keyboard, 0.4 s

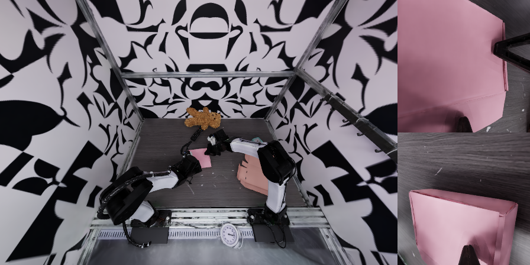R 54 747 412, -62 78 11, 79 60 13, 0. L 4 753 324, 45 70 55, 80 -59 10, 0. Camera 802, 0 78 62, 100 0 0

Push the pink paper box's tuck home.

L> a2 f12 w7 i5 q4 j1
